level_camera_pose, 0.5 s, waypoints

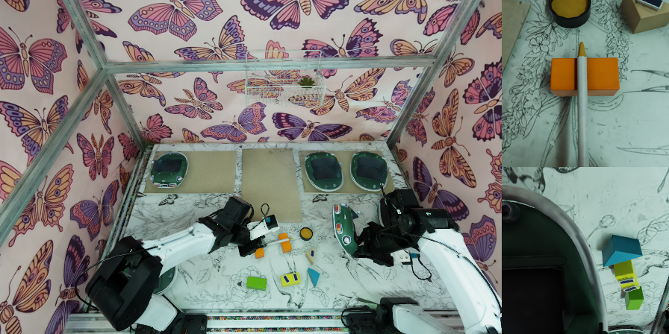R 288 728 283, -44 89 10, -21 0 -98, 20. L 23 803 348, 64 75 15, 24 -1 -97, 25. Camera 883, -1 77 63, 100 2 0
R572682321456589510479500402020 L506701337564575515524499403025

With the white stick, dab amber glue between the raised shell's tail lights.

R572682321456589510479500402000 L513711340564575516526499403024
